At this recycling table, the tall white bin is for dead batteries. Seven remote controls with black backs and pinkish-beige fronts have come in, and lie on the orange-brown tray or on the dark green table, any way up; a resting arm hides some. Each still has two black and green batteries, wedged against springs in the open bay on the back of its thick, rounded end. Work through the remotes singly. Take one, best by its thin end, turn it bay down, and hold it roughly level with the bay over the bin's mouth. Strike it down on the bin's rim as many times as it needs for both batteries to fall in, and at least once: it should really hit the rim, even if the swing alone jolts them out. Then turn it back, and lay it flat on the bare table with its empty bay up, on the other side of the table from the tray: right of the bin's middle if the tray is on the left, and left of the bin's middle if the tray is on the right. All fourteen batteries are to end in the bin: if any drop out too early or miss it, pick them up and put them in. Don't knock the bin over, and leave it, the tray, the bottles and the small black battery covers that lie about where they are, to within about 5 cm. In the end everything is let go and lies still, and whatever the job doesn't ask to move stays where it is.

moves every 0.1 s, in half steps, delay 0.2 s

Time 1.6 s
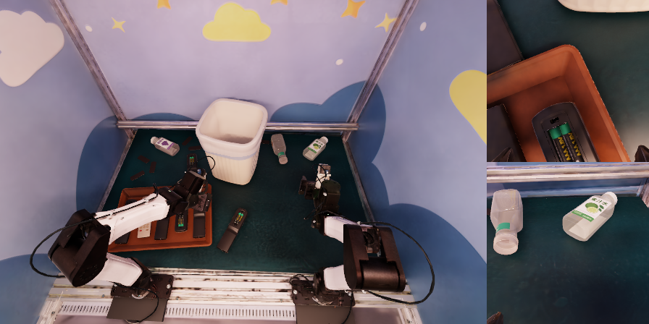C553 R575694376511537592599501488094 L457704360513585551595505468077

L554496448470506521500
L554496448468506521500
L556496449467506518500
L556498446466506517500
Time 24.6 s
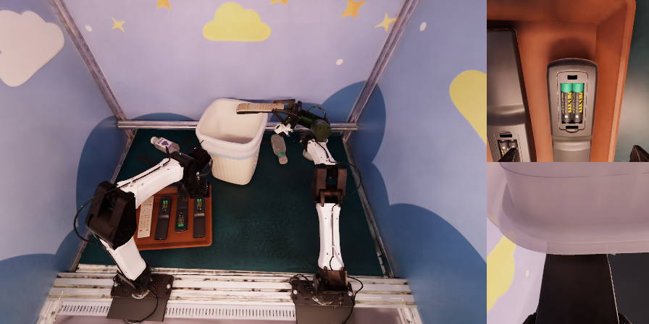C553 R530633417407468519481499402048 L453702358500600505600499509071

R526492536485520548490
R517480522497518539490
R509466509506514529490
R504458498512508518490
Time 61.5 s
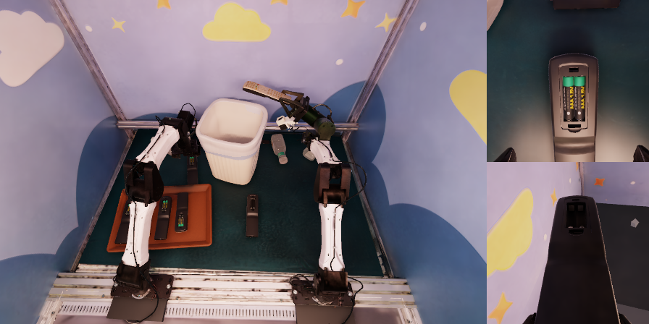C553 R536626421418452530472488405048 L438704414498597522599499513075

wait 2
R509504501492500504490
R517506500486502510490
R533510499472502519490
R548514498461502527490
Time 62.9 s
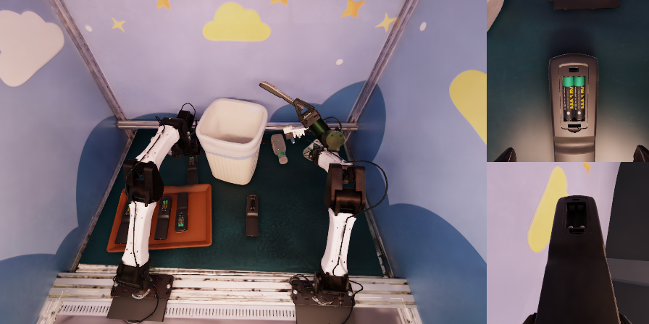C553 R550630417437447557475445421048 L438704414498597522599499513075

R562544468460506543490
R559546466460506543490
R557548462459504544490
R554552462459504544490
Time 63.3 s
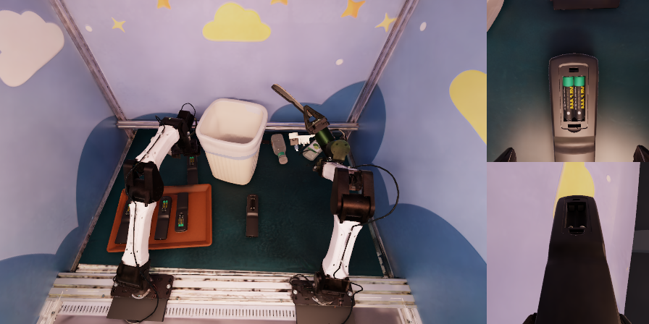C553 R559635413450449570484426435048 L438704414498597522599499513075

R552558461459506547490
R550564462459506547490
R546570459459504547490
R546572457459504547490
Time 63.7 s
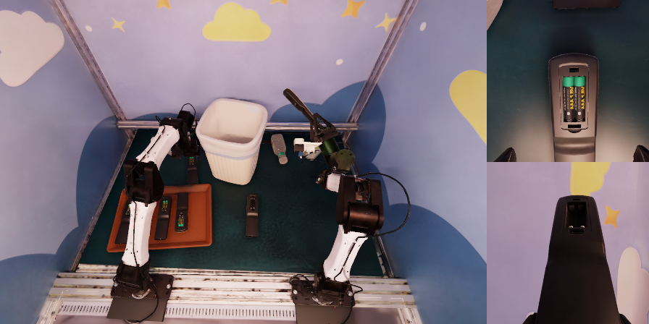C553 R566640406465455582497413451048 L438704414498598522599499513075

R543576454460504550490
R537578452460504550490
R535580451461504551490
R533582450461504551490
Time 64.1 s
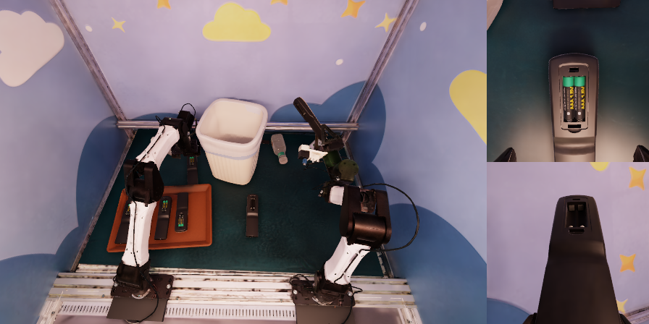C553 R573648399478466591514406468048 L438704414498598522599499513075

R533584450461504551490
R530588450461504551490
R530590450463506552490
R530592450464506553490
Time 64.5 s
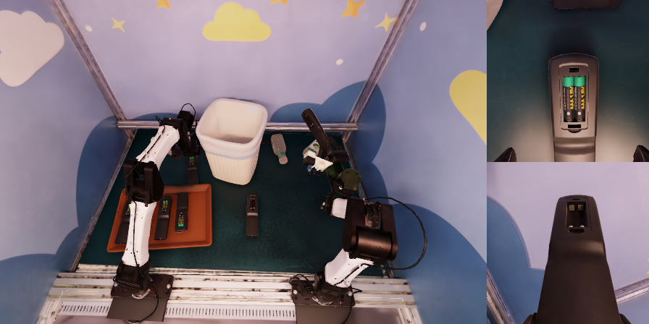C553 R579657391491479597533407483048 L438704414498598522599499513075

R530594450464506553490
R530592450466506554490
R531590453468508556490
R529590452468508558490
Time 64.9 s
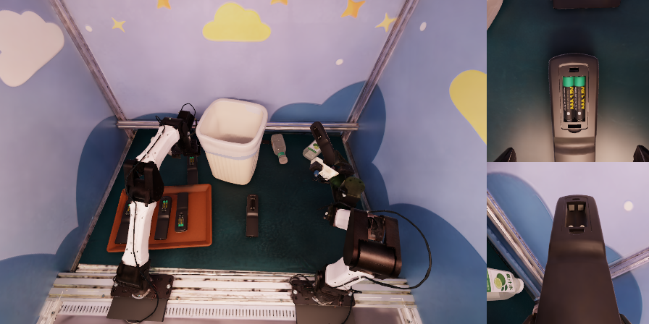C553 R585668383502495600552415495048 L438704414498598522599499513075

R531590453468510558490
R532588452470510560490
R531586453473510559490
R531586453474512560490
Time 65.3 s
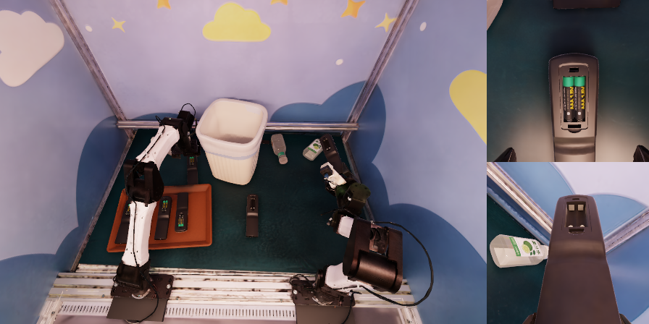C553 R593678377511511599570429500048 L438704414498598522599499513075

R528584454476512561490
R524580453479510564490
R521576454482510563490
R517574456485510563490
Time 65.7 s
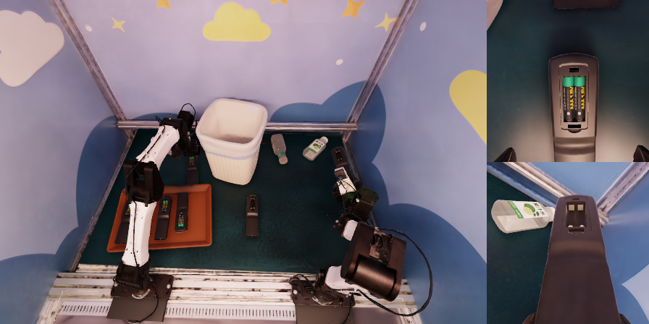C553 R603687370521526594585447496048 L438704414498598522599499513075

R514574456486510564490
R513572458491512565490
R512578459493512564490
R510586463495512563490
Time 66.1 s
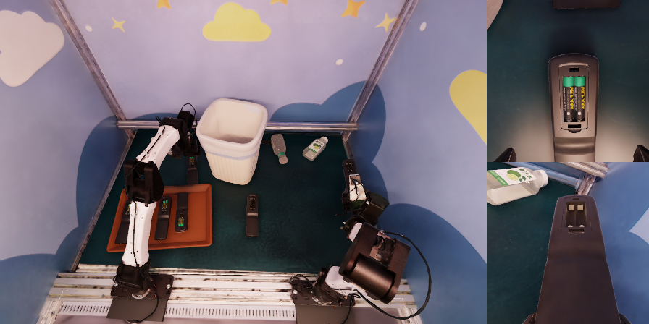C553 R612696362525539588594468487048 L438704414498598522599499513075

R498594472498506555507
R487588481500502544500
R477564491504496532500
R474548499509492521500
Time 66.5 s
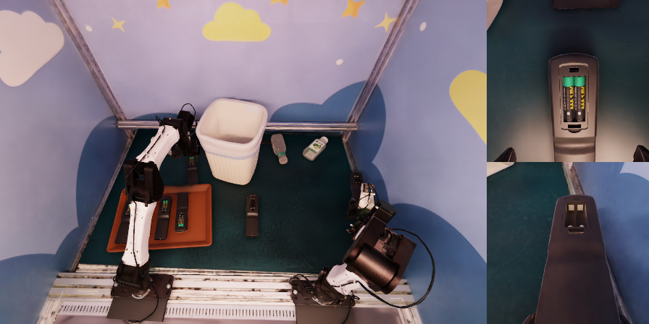C553 R618707355527550583596489476048 L438704414498598522599499513075

R477536505512490514500
R477536505511490513500
R474536501509490511500
R472538497505490513500
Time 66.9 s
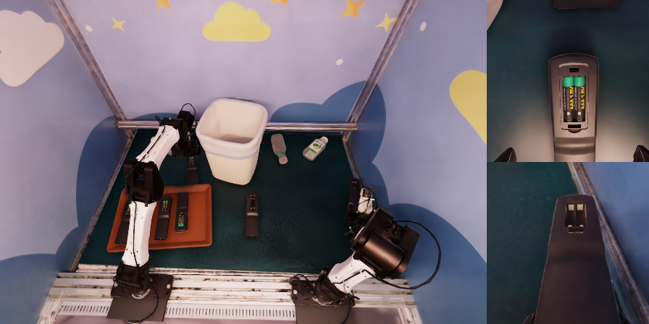C553 R618714355525551582596495474048 L438704414498598522599499513075

R469542495504490515500
R469544492503490517500
R467542491501490516500
R467544488500490517500
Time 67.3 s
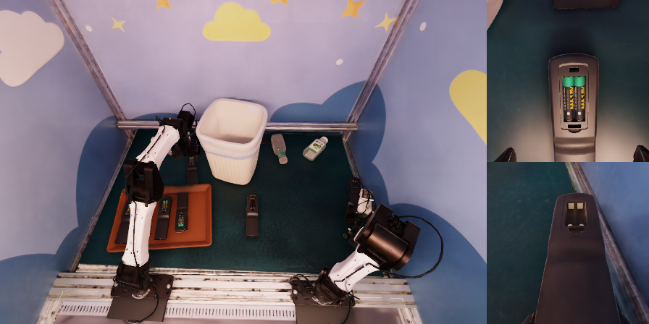C553 R619715356526549584596494474048 L438704414498598522599499513075

R465548487500490517500
R465546487499490519500
R465544487499492519500
R463540486496492519500
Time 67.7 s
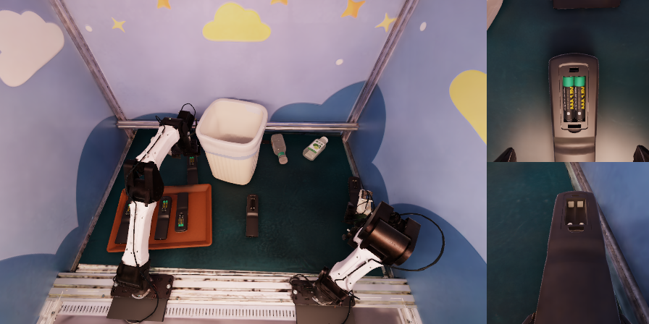C553 R619717357526547584596493475048 L438704414498598522599499513075

R463538486496492519500
R464538484496492519500
R466538486496492519500
R467536488497490518500
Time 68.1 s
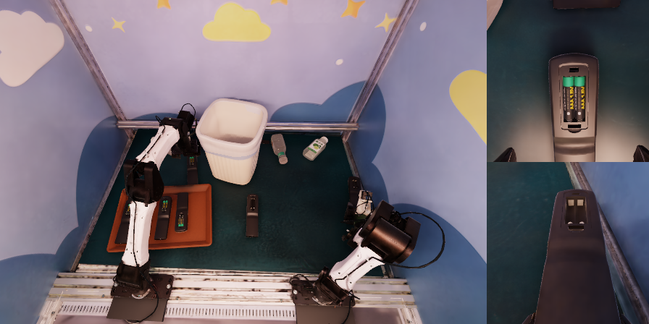C553 R619717356526547585596493474048 L438704414498598522599499513075

R474526491498492513500
R482510497500494507500
R492498501
R496498502
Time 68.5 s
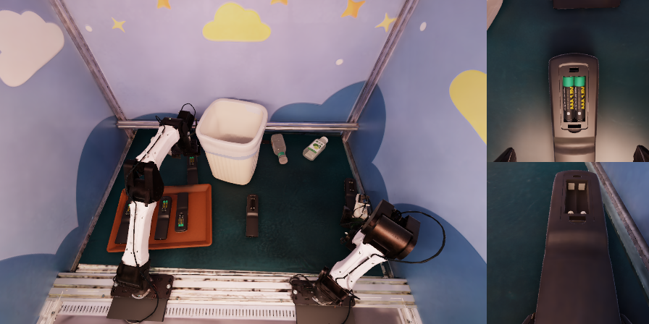C553 R616722355520550584597500477048 L438704414498598522599499513075

hold
hold
hold
R499494502500500500514 L499522512
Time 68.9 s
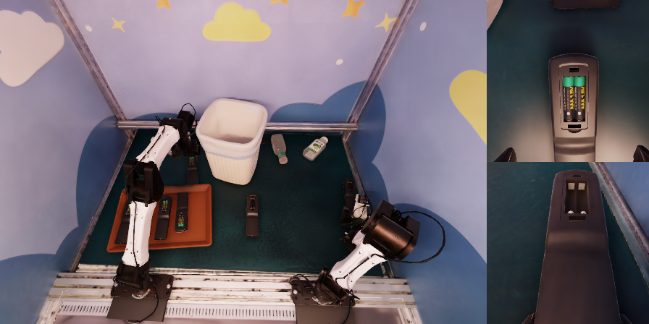C553 R615722355519550585597501478048 L438704414498598522599499513075

R500490500500500500514 L501544523
R500478503501500498509 L500572527
R502466504 L502590528
R504466505501500496500 L500570520
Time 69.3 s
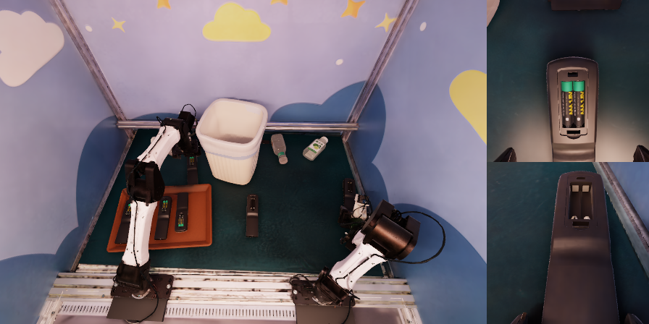C553 R614722355517550585598502479062 L438707415498598522599499513075

R487452511503494490500 L498562516
R467444516503486485500 L497558515
R446438520505478479500 L496552512
R434444520507474476500 L496550509
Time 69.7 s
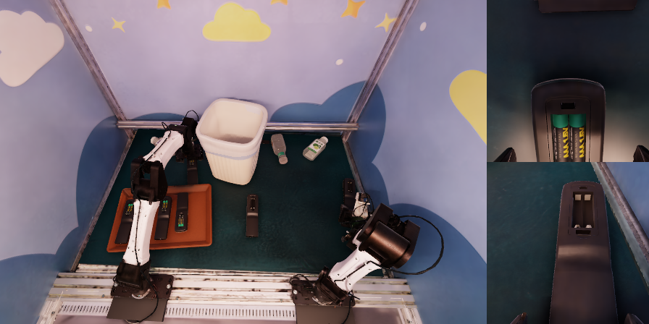C553 R612718355516550585598502481062 L439717418498598522599499513075

R426460514506472475505 L495538504
R424468510506472475505 L493524503
R424466510508472471507 L493518500497502500460
R426462511512472469500 L492516497497502500460
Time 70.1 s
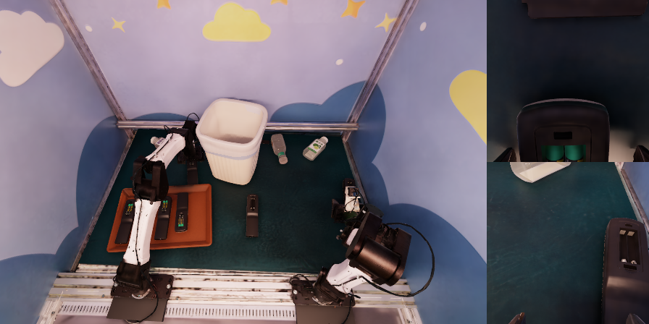C553 R600710358507546589600494496065 L439722420498597523599499513075

R428462508515472469506 L492516497497502500460
R431464507516472467500 L492516497497502500460
R432460506522474466506 L492516497497502500460
R432456506524474466505 L495516497497500500460
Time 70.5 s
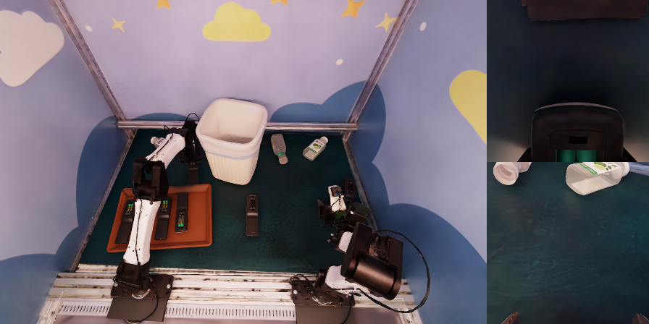C553 R585707359494543590598485514073 L439722420499597523599498513049

R432452503529474467500 L495508497
R435446505532476466500 L494498498
R436442503534476466500 L489480495496498495490
R437442502538478468500 L483462493497494490490
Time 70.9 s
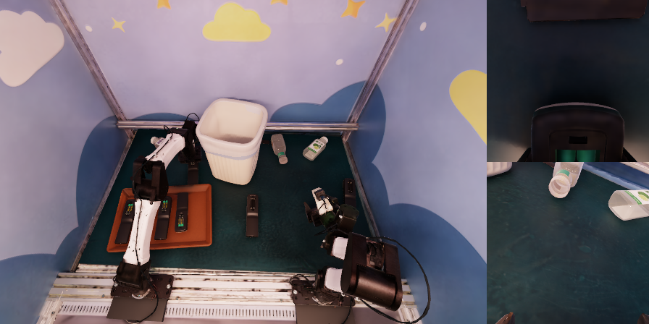C553 R571704357481538591592474530078 L439722420499597523599498512049

R438438500538480471500 L472444485496486478490
R438434500541480473500 L465426477497480466490
R440426504543482474500 L465410463502472460490
R441422507546484477500 L471398455507466456490
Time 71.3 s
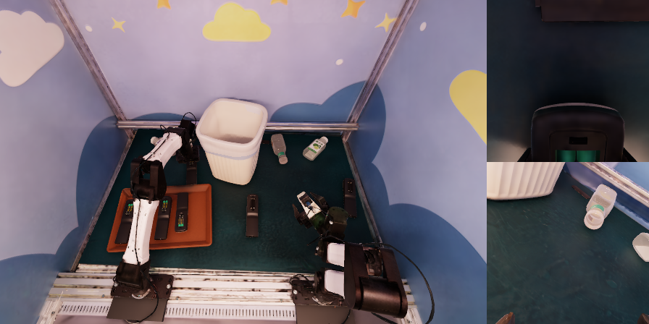C553 R557700356468530590581460542078 L436721420504598521599493515049

R441424507546484477500 L492390443510466458490
R441424507547486479500 L511388437512468462490
R440428504547486479500 L529390432515466469490
R439430506547486479500 L544392431519466474490
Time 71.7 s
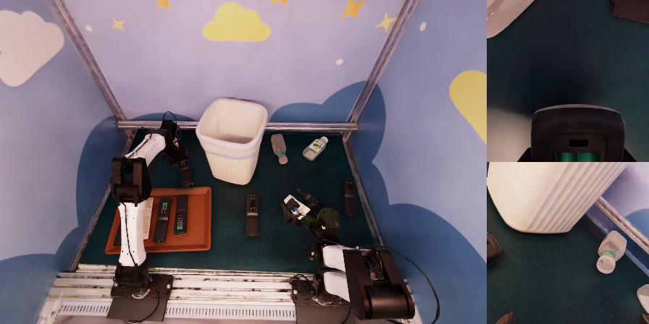C553 R544693354456519588570446547078 L428715414517595526592475532049

R437430506547488479500 L550392447530464482490
R435426508548488480500 L555388461539462486490
R433422511550488482500 L552386466544460490490
R435422512552488483500 L547388469547458492490
